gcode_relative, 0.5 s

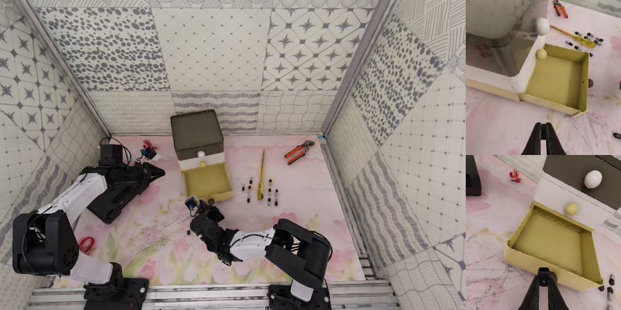R 272 39 118, 86 34 -38, 48 -80 36, 11. L 369 206 175, 44 -71 -55, -83 -55 5, 8. Camera -91 -79 908, 61 2 -79, 4 -100 1

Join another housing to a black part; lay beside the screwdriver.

T1 G91 G1 X34.2 Y11.2 Z-6.7 A13.1 B-7.4 C-15.8 S0.0
T2 G91 G1 X-13.3 Y-68.7 Z-6.5 A-17.6 B-0.5 C-18.7 S0.0
